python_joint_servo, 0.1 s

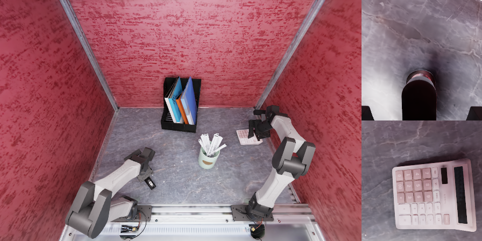R joints -17 112 92 -52 -9 -13, 394 -411 100, 36 6 -93, -3 -100 -7, 66. L joints -21 72 33 -42 -18 -60, 175 257 17, 24 24 -94, 66 -75 -2, 31. Camera -103 61 880, 63 -1 -77, 0 -100 1
right.servo_j([-0.303, 1.948, 1.609, -0.900, -0.160, -0.233])
right.gripper.move(0.066)
left.servo_j([-0.360, 1.263, 0.569, -0.730, -0.315, -1.054])
left.gripper.move(0.031)

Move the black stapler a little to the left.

right.servo_j([-0.283, 1.962, 1.652, -0.889, -0.145, -0.218])
right.gripper.move(0.068)
left.servo_j([-0.359, 1.259, 0.571, -0.734, -0.312, -1.057])
left.gripper.move(0.058)
